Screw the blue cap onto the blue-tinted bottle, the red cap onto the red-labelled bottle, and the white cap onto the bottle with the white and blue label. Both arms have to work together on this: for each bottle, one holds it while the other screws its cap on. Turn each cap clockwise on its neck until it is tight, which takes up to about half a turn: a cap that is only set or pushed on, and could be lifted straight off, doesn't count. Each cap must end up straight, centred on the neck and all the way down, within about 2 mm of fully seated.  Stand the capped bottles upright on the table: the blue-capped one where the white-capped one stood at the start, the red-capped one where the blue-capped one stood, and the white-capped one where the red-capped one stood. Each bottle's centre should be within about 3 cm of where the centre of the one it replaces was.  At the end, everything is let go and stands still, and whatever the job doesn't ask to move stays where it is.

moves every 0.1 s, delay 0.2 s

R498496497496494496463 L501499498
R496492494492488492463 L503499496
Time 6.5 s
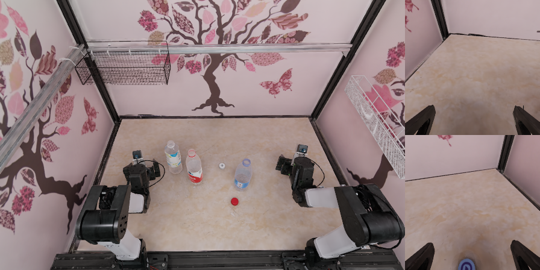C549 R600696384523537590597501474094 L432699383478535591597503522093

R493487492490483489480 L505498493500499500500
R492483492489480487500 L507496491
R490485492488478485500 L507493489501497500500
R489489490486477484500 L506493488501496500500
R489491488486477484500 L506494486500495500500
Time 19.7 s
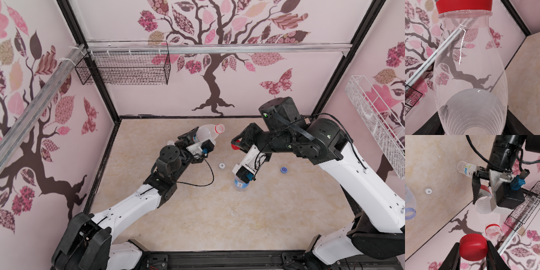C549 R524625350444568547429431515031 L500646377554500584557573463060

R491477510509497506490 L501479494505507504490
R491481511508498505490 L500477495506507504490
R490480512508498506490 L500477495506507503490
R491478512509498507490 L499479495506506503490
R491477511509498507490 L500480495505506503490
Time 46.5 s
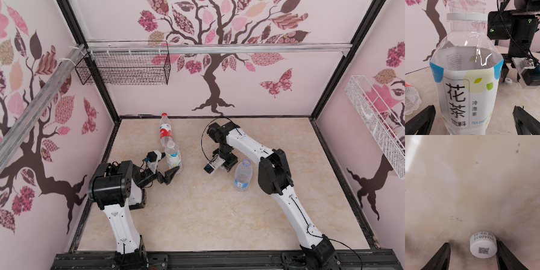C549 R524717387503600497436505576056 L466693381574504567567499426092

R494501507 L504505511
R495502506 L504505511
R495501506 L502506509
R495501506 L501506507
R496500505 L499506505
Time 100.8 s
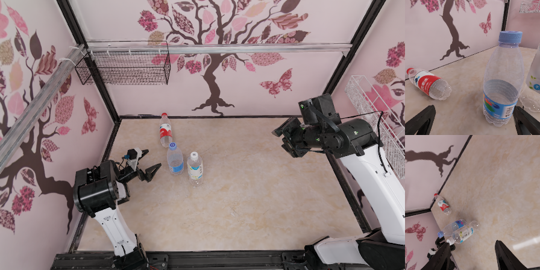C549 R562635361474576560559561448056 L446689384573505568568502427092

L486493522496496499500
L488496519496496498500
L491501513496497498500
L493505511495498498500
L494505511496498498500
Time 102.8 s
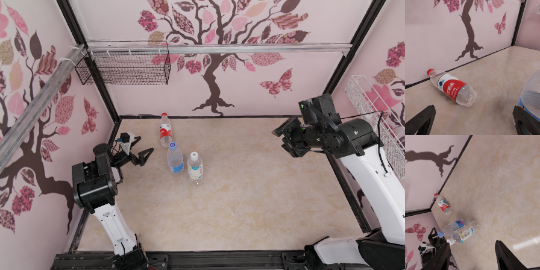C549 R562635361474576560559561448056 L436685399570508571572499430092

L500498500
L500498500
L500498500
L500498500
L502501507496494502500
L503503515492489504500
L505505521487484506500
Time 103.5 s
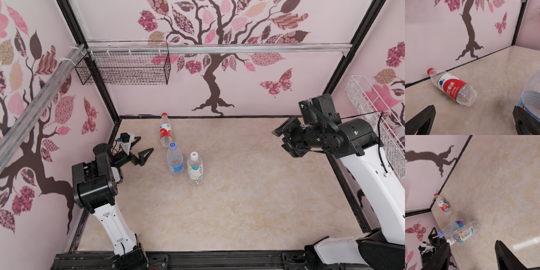C549 R562635361474576560559561448056 L436686400569508572572498431092

L508504524485483507500
L506508525483481507500
L504512525481480507500
L504516525479479507500
L505515524478479506500
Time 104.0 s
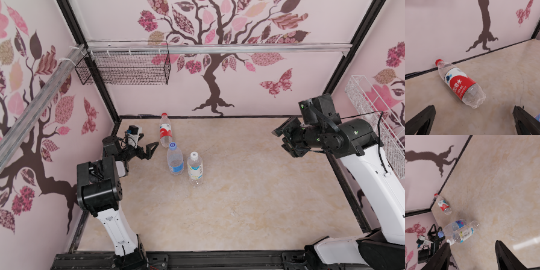C549 R562635361474576560559561448056 L440687408555524580583495444092

L506513522478480506500
L507514520477480506500
L506516515476480506500
L506521510475479506500
L505529504474479506500
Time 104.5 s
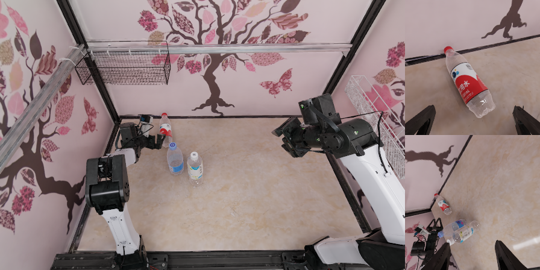C549 R562635361474576560559561448056 L444690418537545582592494462092

L504534500473478505500
L504533497473478505500
L503528497474478504500
L500523494480483503500
L499523492481484502500
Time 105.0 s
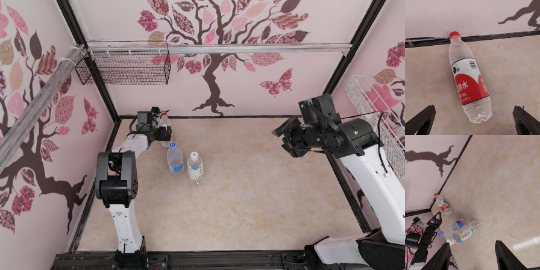C549 R562635361474576560559561448056 L450692424514567573599496485092

L499524490481484502500
L502522494482485502500
L506520494482485501500
L506520492481485501500
L504520491481485500500
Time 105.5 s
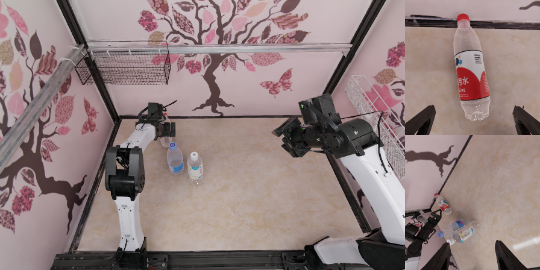C549 R562635361474576560559561448056 L451694425500580561600498502092

L501520489485489500500
L499520486488492500500
L498519487491494501500
L499515492494496501500
L500513496496497501500
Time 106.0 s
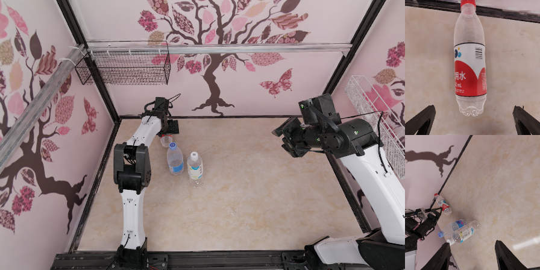C549 R562635361474576560559561448056 L453695424494587549599499513092

L501512497497498501500
L501510498497498500500
L501507499
L500502500
hold
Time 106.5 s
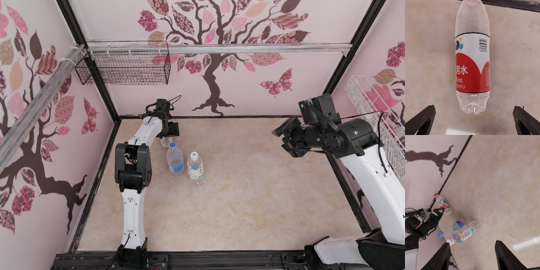C549 R562635361474576560559561448056 L453699422492589545599501516092

L500498501
hold
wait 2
L499505506
L497510512
L495518518
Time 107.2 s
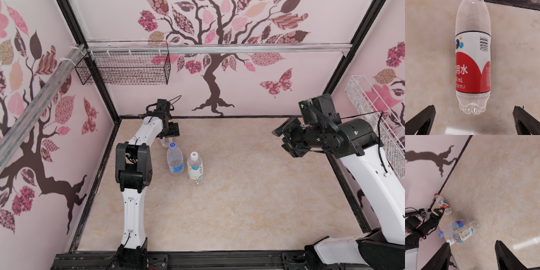C549 R562635361474576560559561448056 L453699423492589545599500516092

L493524519
L494528518
L493528517
L493524516
L492520516
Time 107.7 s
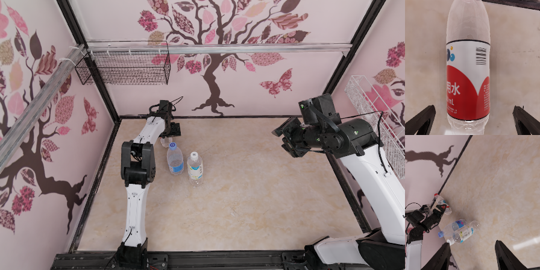C549 R562635361474576560559561448056 L453707429492590543599501516092

L492511513503501500460
L493504509503501500460
L494499507503501500460
L495499506503501500460
L495499505502501500460
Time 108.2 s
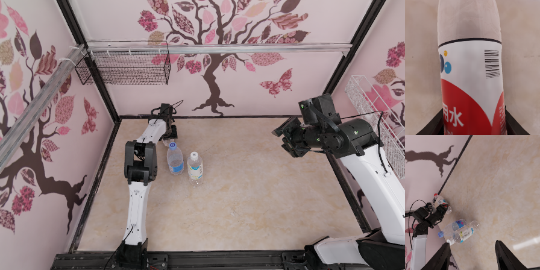C549 R562635361474576560559561448056 L453714431492590543599501517054

L494500505502501500460
L495500503501501500460
L494493496
L495486489
L491482475
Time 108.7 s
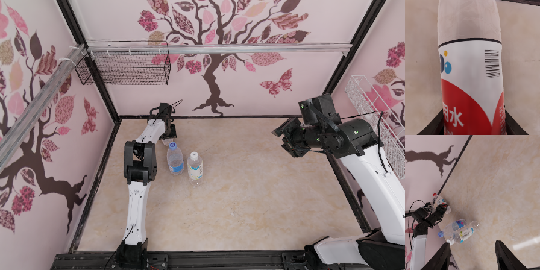C549 R562635361474576560559561448056 L451713433492589545599501516053

L487473465
L487471466
L486473469503500499490
L486476470505501499490
L488479470504501499490
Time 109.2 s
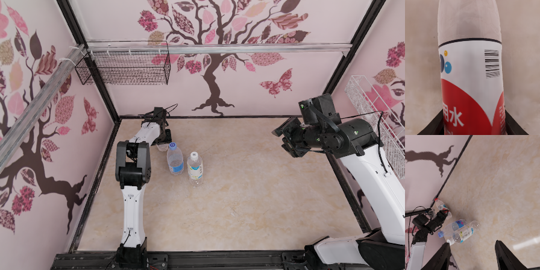C549 R562635361474576560559561448056 L446712422491591541599502516053

L487478470505501498490
L486477471507501499490
L488481471506501499490
L489483470505501499490
L490485470506502499490
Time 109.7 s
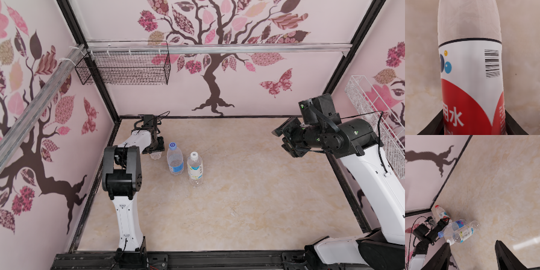C549 R562635361474576560559561448056 L439711407491591541599502517053

L491488470505502499490
L493491472504502499490
L496492480505501499490
L499494482505501499490
L500495484504501499490
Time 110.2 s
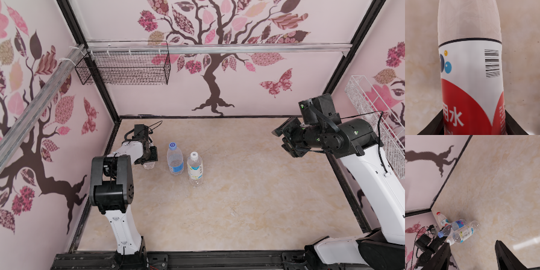C549 R562635361474576560559561448056 L433711394491591541599502517053

L499492488504501499490
L500490494505501499490
L501492496504501499490
L502494497504501499490
L502497496503501499490
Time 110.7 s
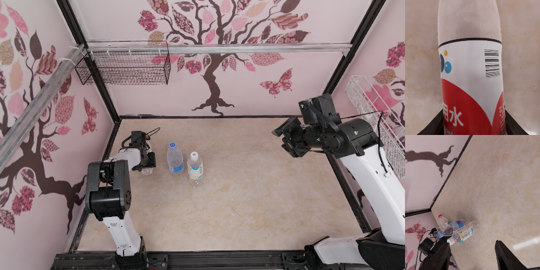C549 R562635361474576560559561448056 L432712389491590542599502517053

L502498495503501499490
L502498495503501499490
L502497496503501499490
L502495496
L502494496
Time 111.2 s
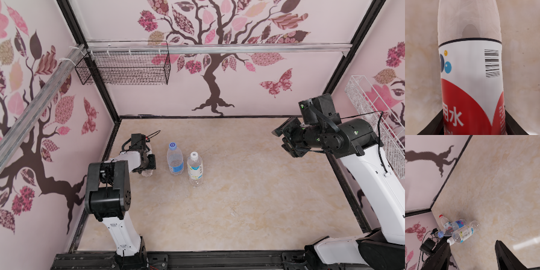C549 R562635361474576560559561448056 L432715388491590543599502516053

L502494496
L502494496
L502494495
L502495496
L502495498
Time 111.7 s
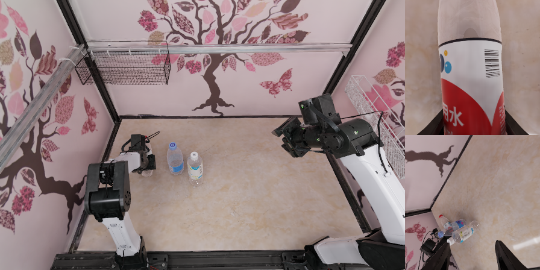C549 R562635361474576560559561448056 L432714388492589544599501516053

L501497500
hold
hold
hold
L500500499500499500529
L500500500500499500529
